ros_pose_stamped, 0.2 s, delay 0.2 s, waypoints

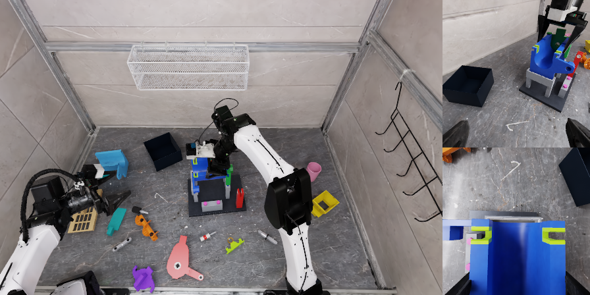R 388 -26 177, 2 49 -87, 99 13 9, 78. L 288 247 217, 65 -72 -24, -74 -67 0, 94. Camera -115 -77 873, 65 1 -76, 1 -100 0
right_pose: {position: {x: 0.3878, y: -0.0255, z: 0.1767}, orientation: {x: -0.629, y: -0.734, z: -0.200, w: 0.160}}
right_gripper: {position: 0.0776}
left_pose: {position: {x: 0.2877, y: 0.2473, z: 0.2172}, orientation: {x: 0.721, y: -0.319, z: 0.562, w: 0.251}}
left_gripper: {position: 0.0938}

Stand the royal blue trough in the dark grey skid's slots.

right_pose: {position: {x: 0.3881, y: -0.0258, z: 0.1835}, orientation: {x: -0.625, y: -0.734, z: -0.213, w: 0.159}}
right_gripper: {position: 0.0365}
left_pose: {position: {x: 0.2877, y: 0.2470, z: 0.2182}, orientation: {x: 0.722, y: -0.318, z: 0.561, w: 0.251}}
